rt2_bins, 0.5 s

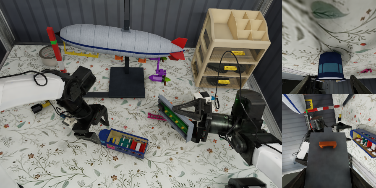R 199 -137 190, 26 96 -13, -17 -9 -98, 66. L 231 89 52, -17 -48 -86, 94 -34 0, 66. Camera -122 2 696, 63 -6 -78, -4 -100 5

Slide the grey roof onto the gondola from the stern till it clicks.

0 128 128 128 128 128 128 96 126 125 120 130 128 130 63
